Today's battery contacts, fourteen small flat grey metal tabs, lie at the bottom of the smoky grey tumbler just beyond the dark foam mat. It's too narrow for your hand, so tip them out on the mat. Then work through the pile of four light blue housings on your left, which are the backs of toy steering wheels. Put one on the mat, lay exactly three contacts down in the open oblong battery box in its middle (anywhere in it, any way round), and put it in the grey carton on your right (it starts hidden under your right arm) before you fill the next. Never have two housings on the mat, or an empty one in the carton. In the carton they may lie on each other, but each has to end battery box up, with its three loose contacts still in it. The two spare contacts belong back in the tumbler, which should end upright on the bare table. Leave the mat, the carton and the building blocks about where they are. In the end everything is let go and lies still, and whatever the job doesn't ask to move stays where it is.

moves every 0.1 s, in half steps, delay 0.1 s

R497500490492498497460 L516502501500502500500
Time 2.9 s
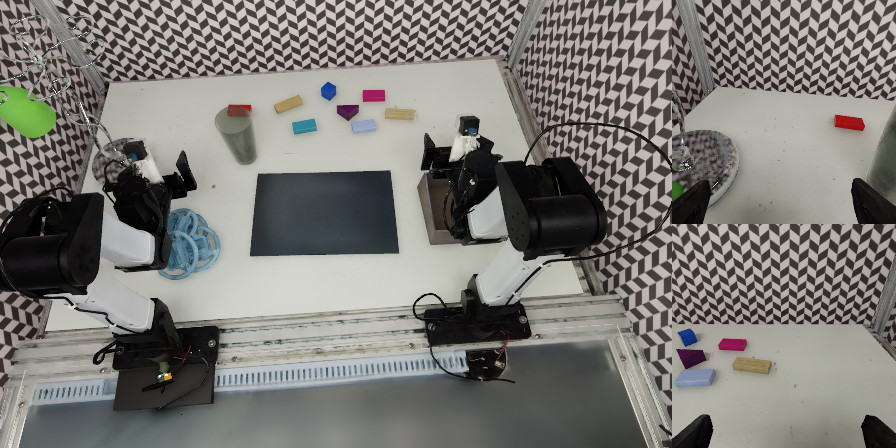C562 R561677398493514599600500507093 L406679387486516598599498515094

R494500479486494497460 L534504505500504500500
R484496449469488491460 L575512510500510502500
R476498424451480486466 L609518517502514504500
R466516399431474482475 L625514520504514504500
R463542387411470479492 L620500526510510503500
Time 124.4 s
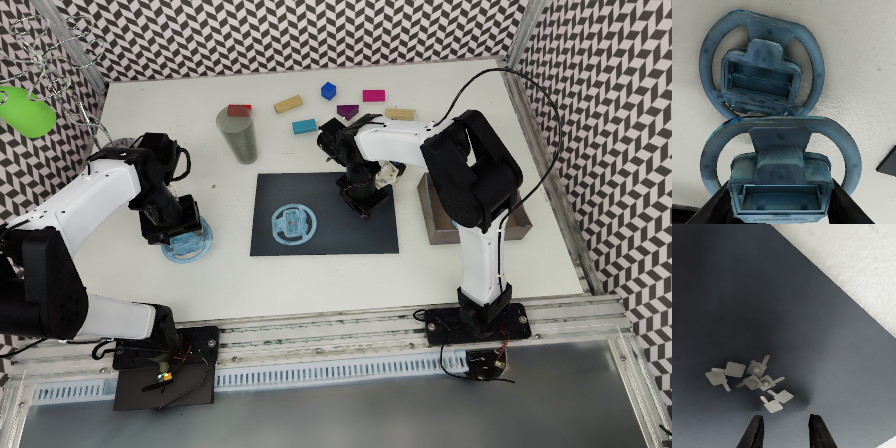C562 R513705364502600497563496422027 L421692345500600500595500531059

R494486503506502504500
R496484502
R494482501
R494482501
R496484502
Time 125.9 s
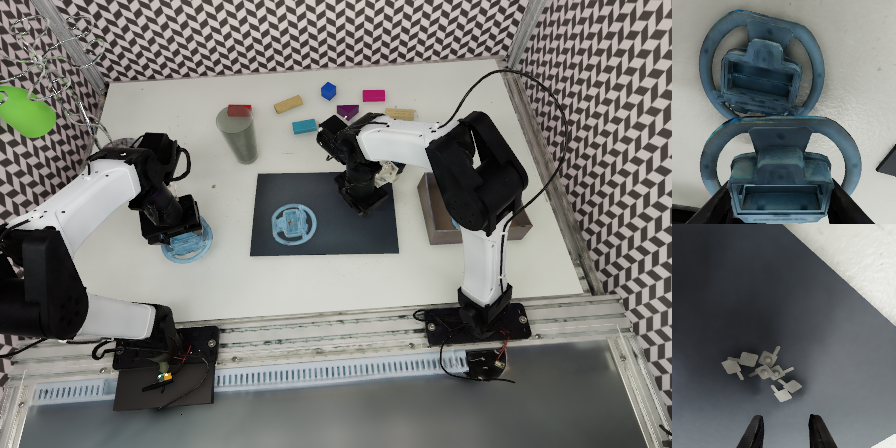C562 R512703365500600500562500422027 L421692345500600500595500531059

R498528498
R500530500
R500530500
R500528500
R500526500
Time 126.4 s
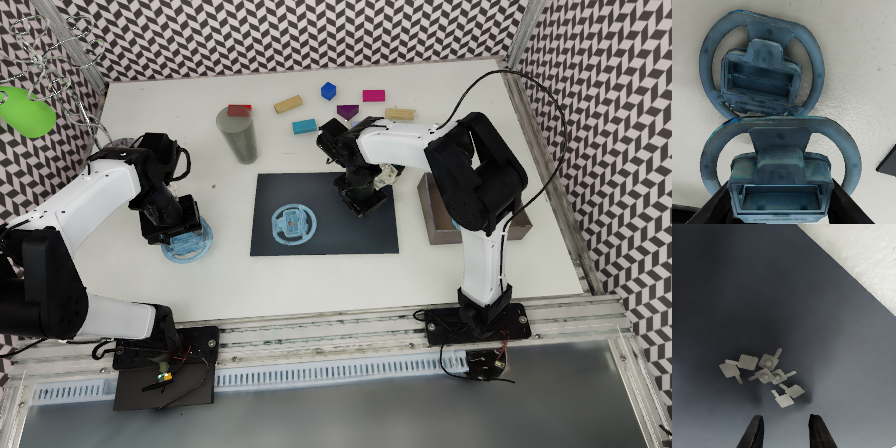C562 R512704365499600501562501422027 L421692345500600500595500531059

R500522498
R502520498
R502520498494500496500
R502520498494500496500
R502520498494500496500
R502518498
R500514500
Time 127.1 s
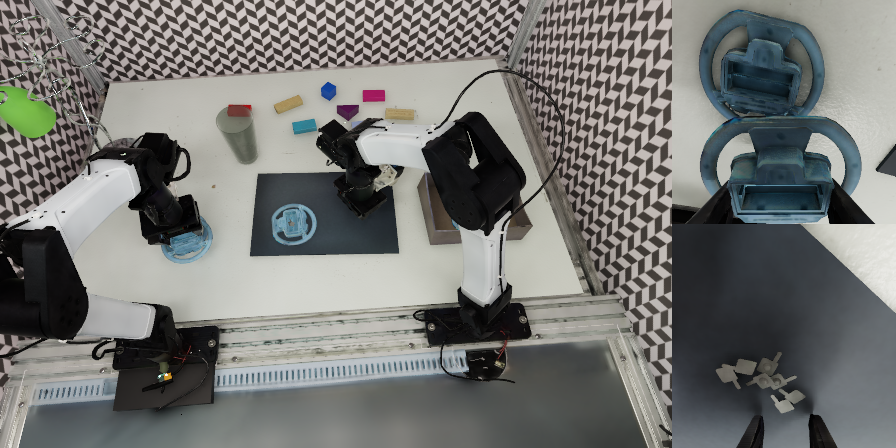C562 R512706365500600500562500422027 L421692345500600500595500531059

R498506502
hold
hold
hold
hold
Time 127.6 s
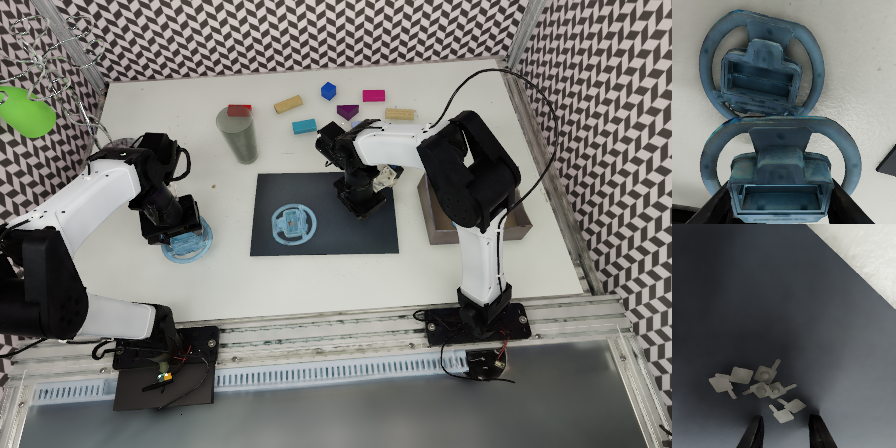C562 R512707365501600499562499422027 L421692345500600500595500531059

hold
R500500500500500500494
R500500500500500500494
R500500500500500500488
R500500498500500500488
R502498498500500500490
R502496498500500500493
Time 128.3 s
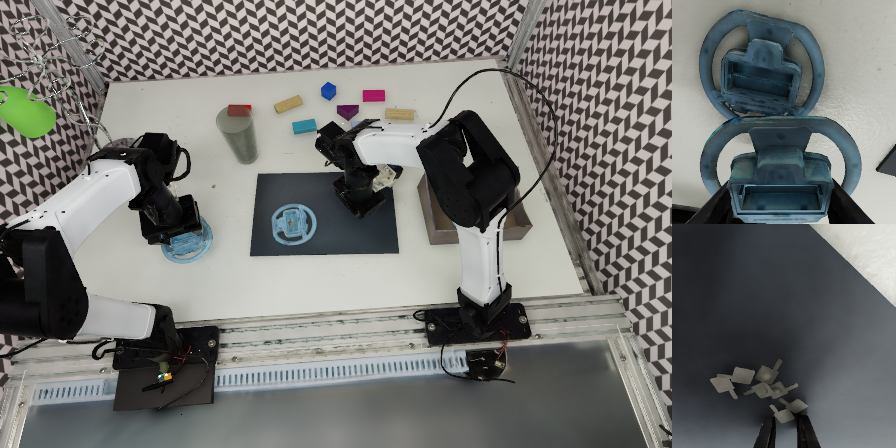C562 R512707365501600499562499422011 L421692345500600500595500531059

R502488498500500500494
R502480498500500500495
R502454498500500500495
R500428500502500502504
R472422496502496502500
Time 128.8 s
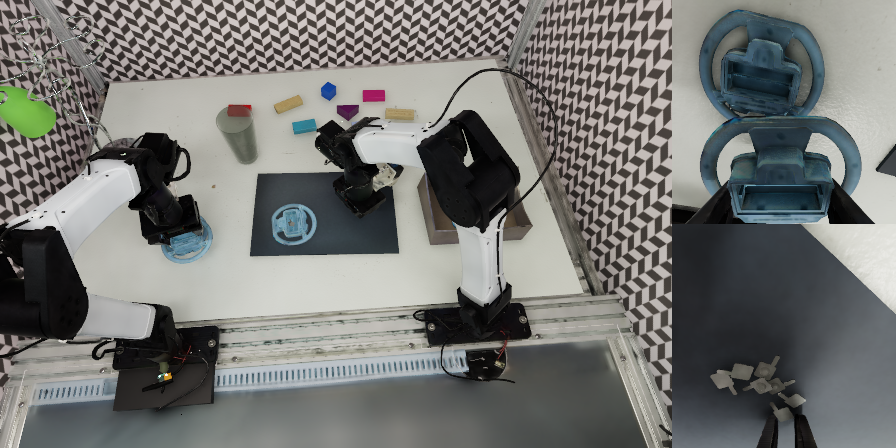C562 R512705365502600498562497422009 L421692345500600500595500531059

R447426488502494502500
R404448474502490502500
R379474462498490500500
R367500457494490496500
R367510459495494494500
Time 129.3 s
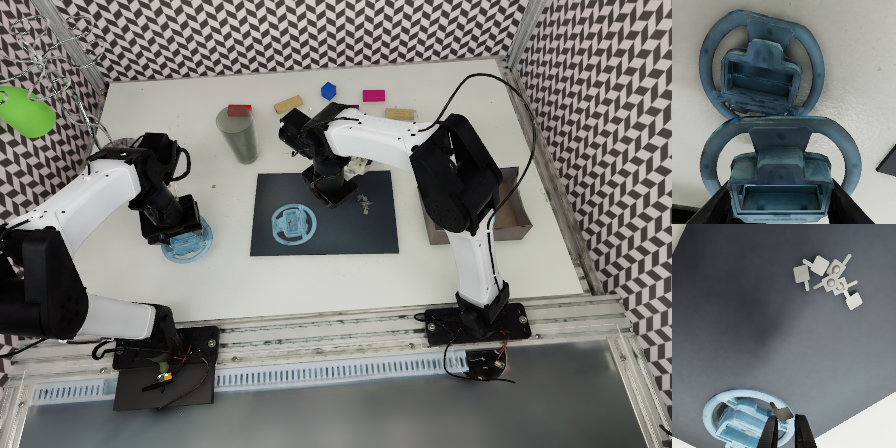C562 R493695363498600502569503427009 L421692345500600500595500531059

R392514467495496494500
R416518473496498496500
R463522483497502494500
R495522490497504494500
R510514495496504496500
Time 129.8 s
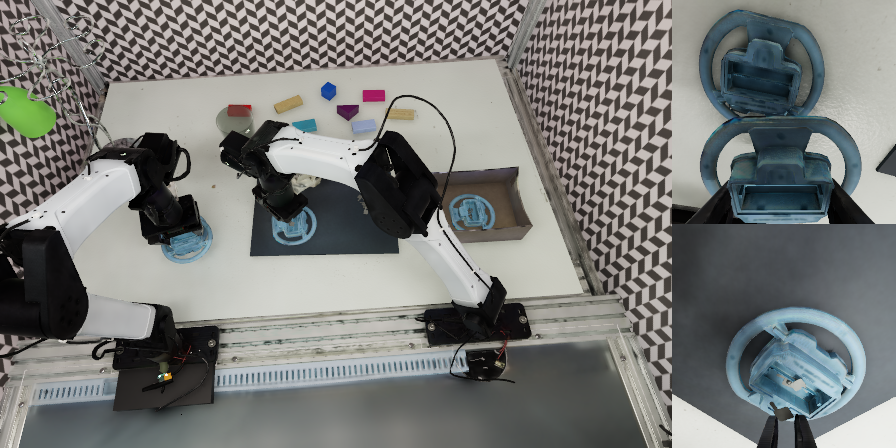C562 R472700358499600500573501431009 L421692345500600500595500531059

R510506499
R510504497
R510504497
R510504499
R508504499
R506502499
R504500498
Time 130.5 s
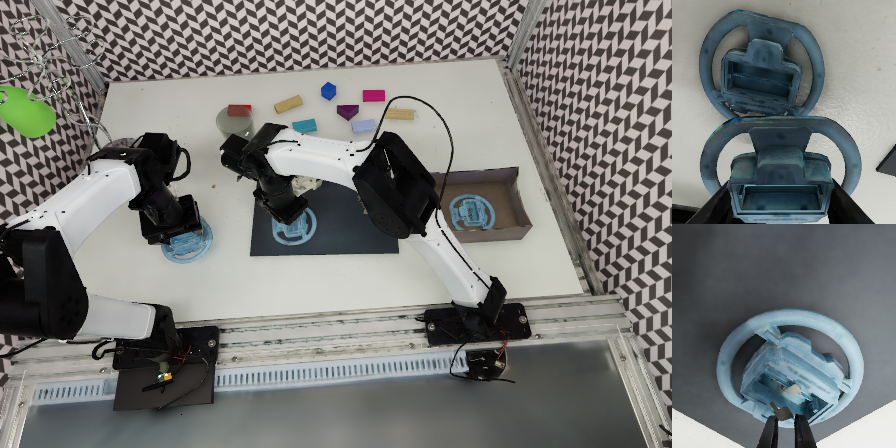C562 R472701358500600500572500431009 L421692345500600500595500531059

hold
hold
hold
hold
R500496498500500500540
R500496498500500500540
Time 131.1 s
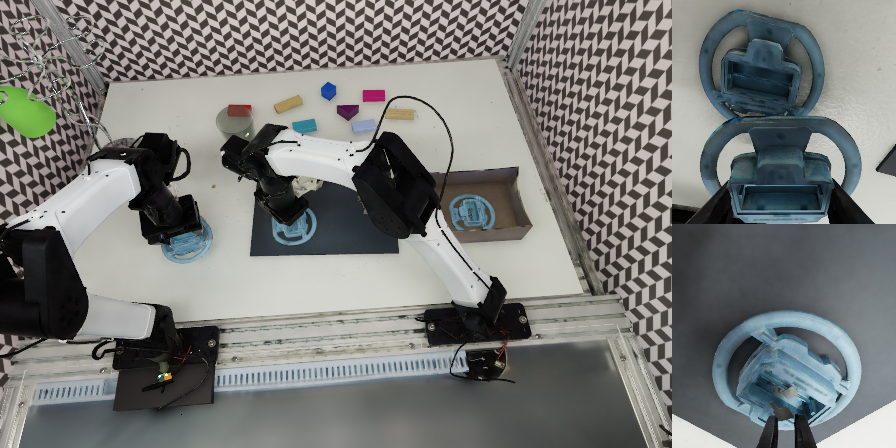C562 R473701358501600499572499431017 L421692345500600500595500531059

R500490498500500500540
R500484500500500500532
R500478502504472502524
R498472504506442504509
R497472508509412507500
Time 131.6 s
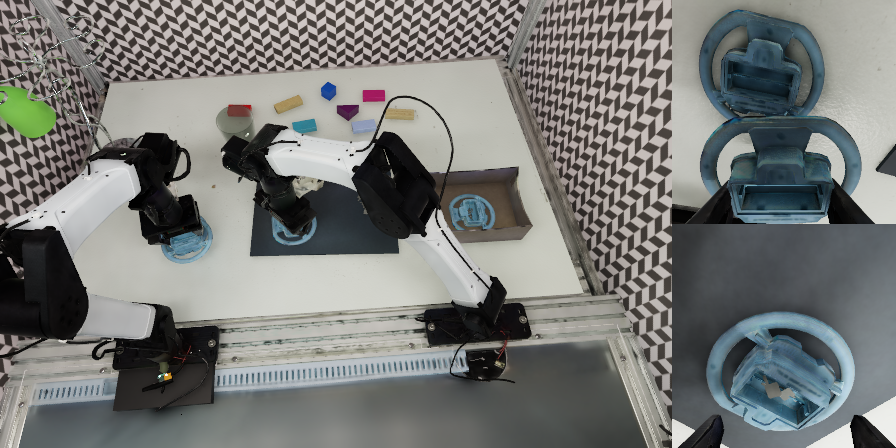C562 R473701357502600498575497434079 L421692345500600500595500531059

R497472508513394509500
R495472512515384511500
R489472517517378515500
R484472521519376518500
R484476521521374518500
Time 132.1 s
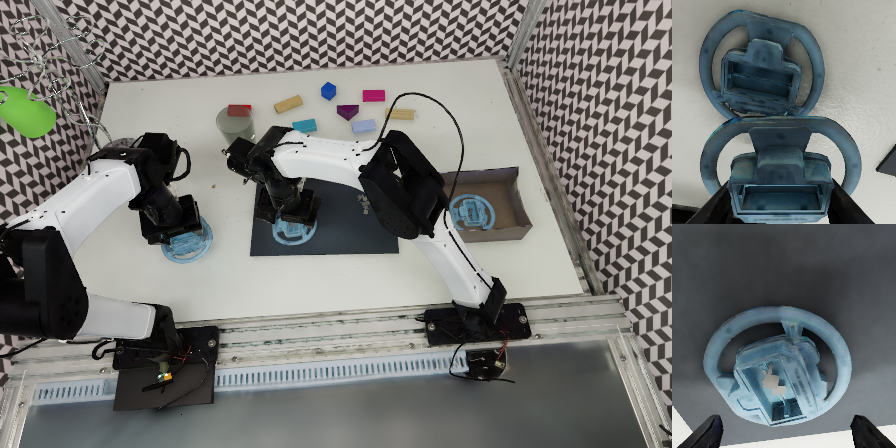C562 R476701356500600499599500489080 L421692345500600500595500531059

R482474521521372518500
R480474522518372520500
R478474520518372520500
R479474516516372521500
R477474514516372521500
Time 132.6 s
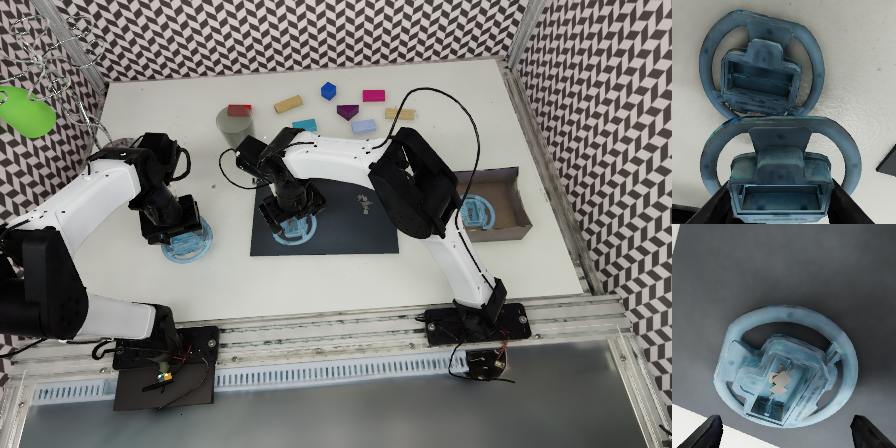C562 R478701358496600500581503559080 L421692345500600500595500531059

R475472514516370521500
R475476512516370521500
R477480510514370521500
R477494506512388521500
R477506506510406519500
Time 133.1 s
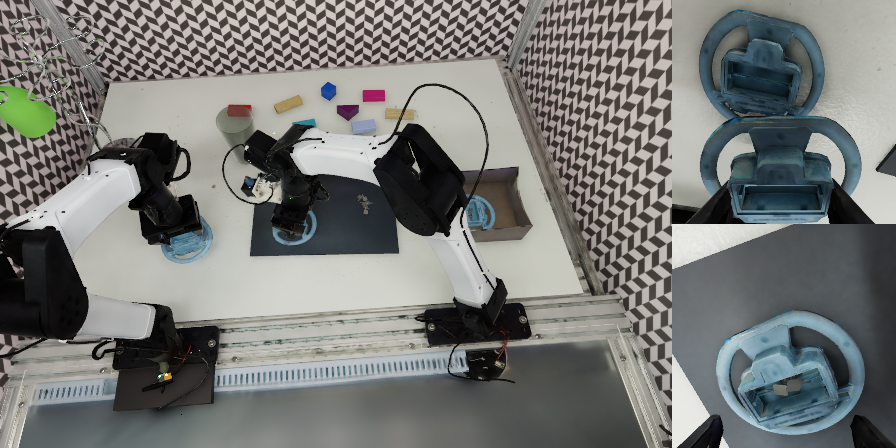C562 R477701360491600497520505598080 L421692345500600500595500531059

R478514504509436517500
R476516504507460517500
R476514504505478514500
R478510504503486512500
R477502506501490512500
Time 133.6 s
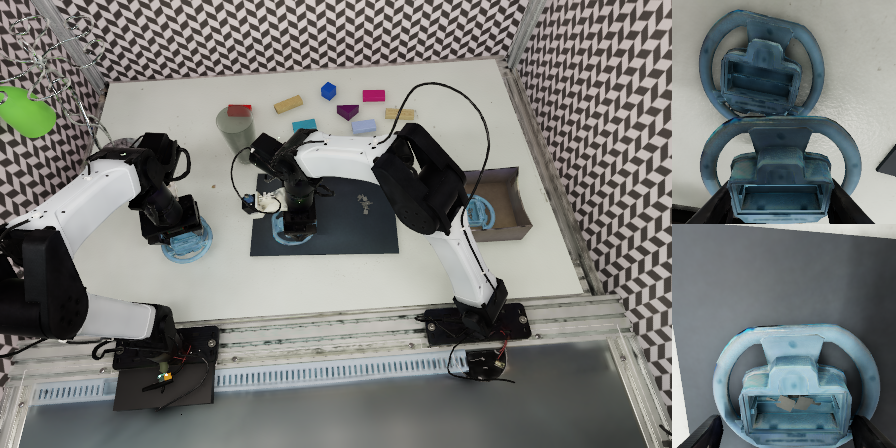C562 R477705360488599496489503599080 L421692345500600500595500531059

R478500504501494510500
R480500502499494510500
R482502502499496510500
R482502502499496510500
R486502503499496508500
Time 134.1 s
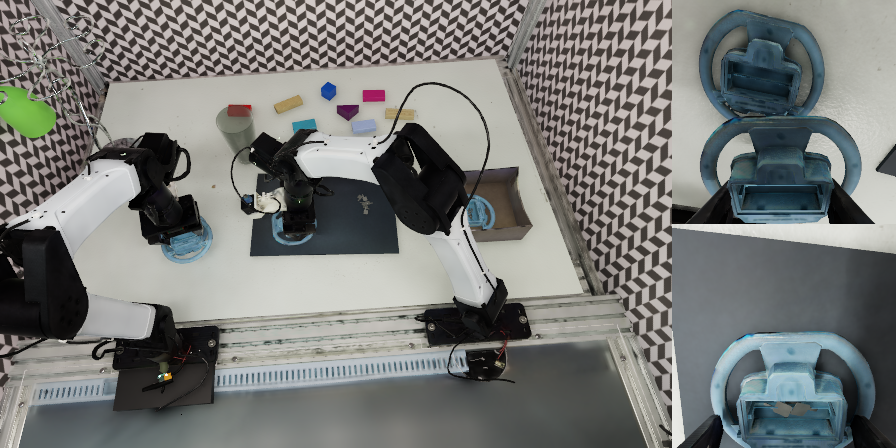C562 R476705361486599496487502599080 L421692345500600500595500531059

R490502501
R496504500
R498504500
R500504500
R502504500
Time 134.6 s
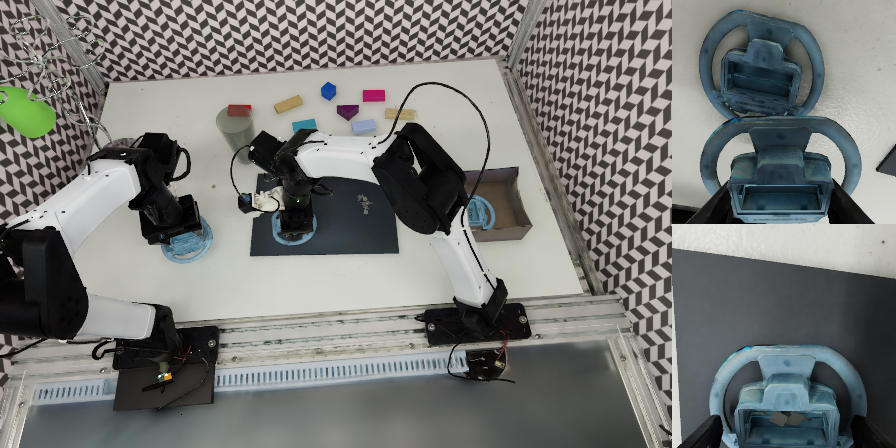C562 R474705361482598496485501599080 L421692345500600500595500531059

hold
hold
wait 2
R502500500500500498494
R502500500500500498494
R502498500500500498488
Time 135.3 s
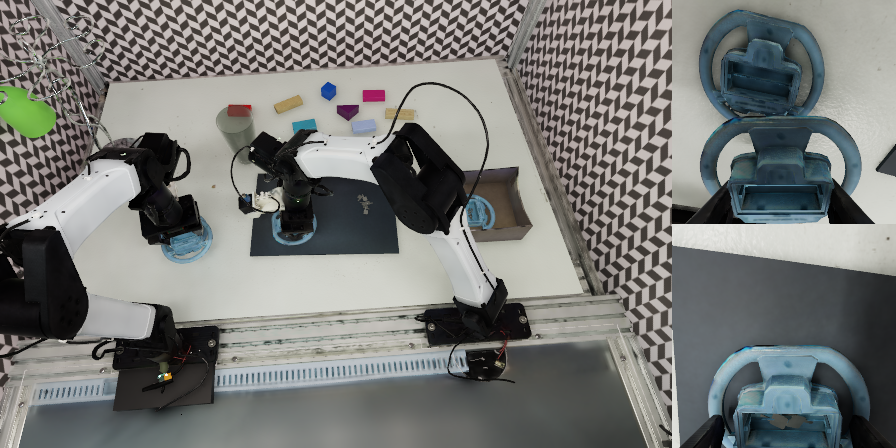C562 R474705361483598496485502599076 L421692345500600500595500531059

R500496500500500500488
R500496502502500500488
R498496502502500500488
R498496502502500500488
R498496502502500500488
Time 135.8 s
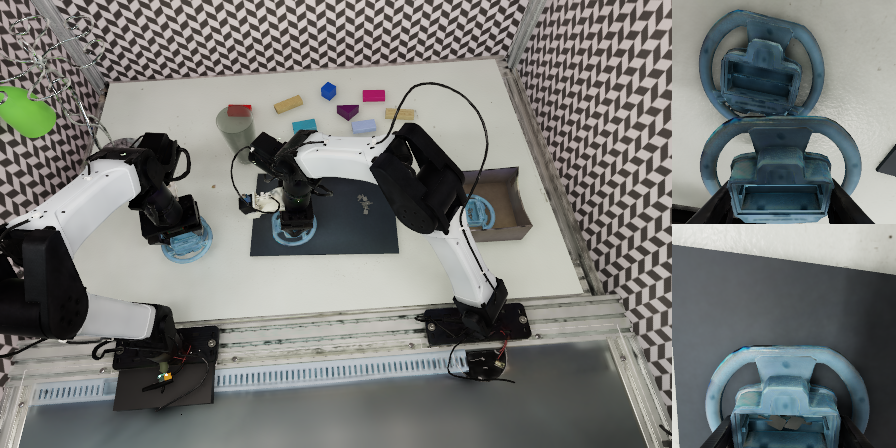C562 R474705361483598495485502599059 L421692345500600500595500531059

R498484502502500500494
R498474502502500500494
R500450502502502500494
R500428502502502500504
R532422503 L510500503500510500500
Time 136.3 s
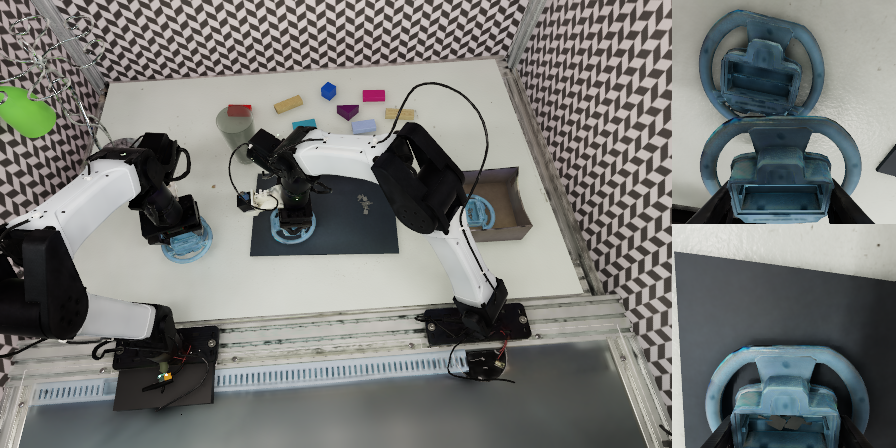C562 R474703361483598495485502599059 L421692345500600500595500531059

R564422503 L520500506500518500500
R612426501500504500500 L545500514500542500500
R644430502 L566498522500562500500
R658436501500502500500 L584496531502580498500
R657440497 L588496533504586498500
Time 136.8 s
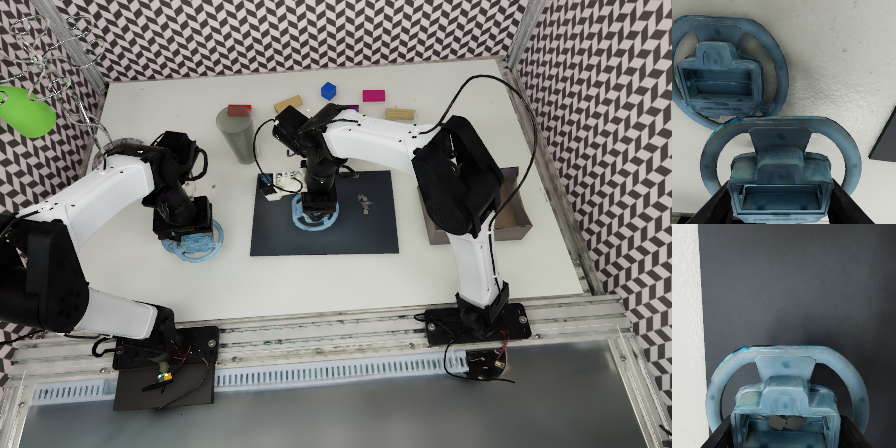C562 R491691364484599496490502599059 L428693346500600498600500510059

R653446493500496502500 L590498534504590498500
R653450491 L590500532502592498500
R656460487498494502500 L590502532502592498500
R658468485498494500500 L592504532502592498500
R658482481496492500500 L592508532502594498500
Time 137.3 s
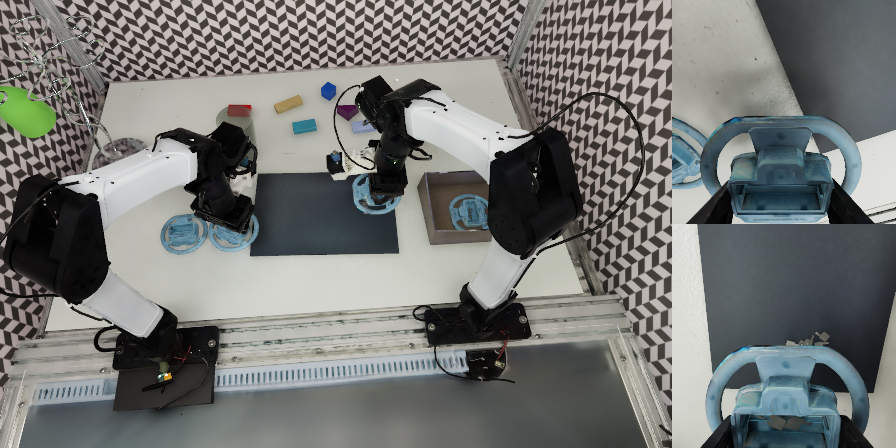C562 R527681367484599499496500600059 L448693352500600498586499449059

R656490481496492500500 L594510532502596498500
R650496480496490502500 L592512530502596498500
R644500480496488502500 L592512530502596498500
R630500479498486504500 L590520528502594498500
R618500480498484504500 L588528527500594500500
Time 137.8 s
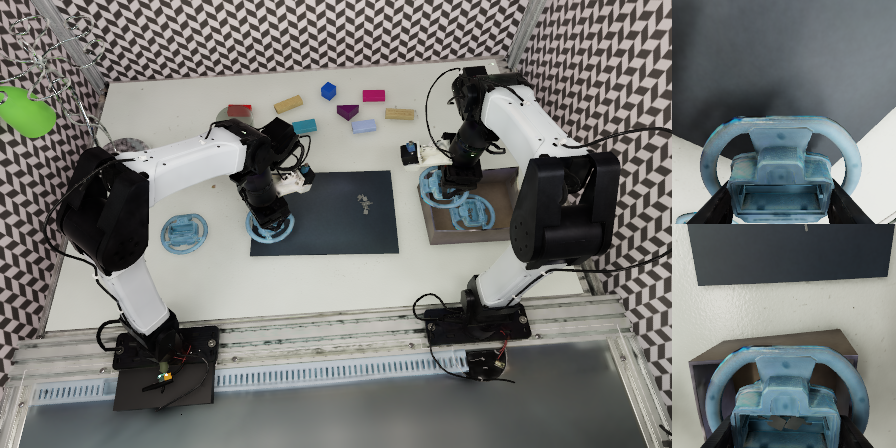C562 R558680369486599499502502600059 L465696357500600499549499413059

R594516480498484504500 L561542517500568500500
R576530484498482506500 L533552509500544500500
R543554488496484506500 L510544503500522500500
R519574490498486506500 L502538500500512500500
R501578492500490504500 L500532498500508500500
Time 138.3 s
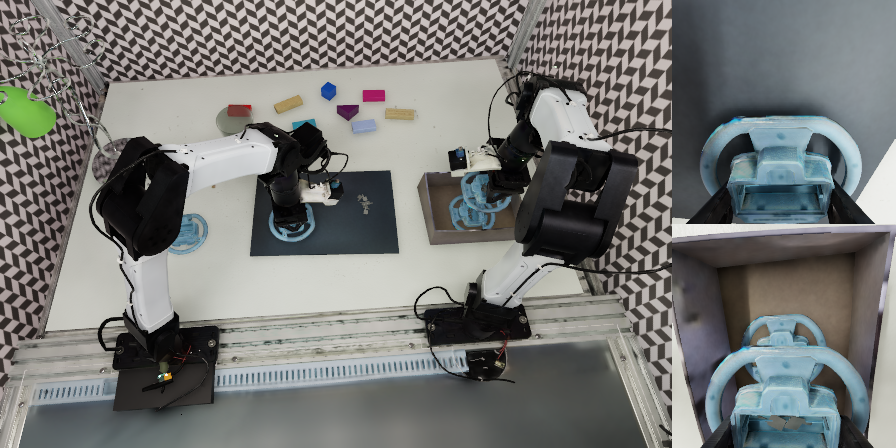C562 R578686367485599496498504600059 L474703361500600499517499401059

R496572498502492502500 L498526496
R496558506504496502500 L498520496
R496550506 L498518496
R496540502 L497516494
R494532500 L495516492
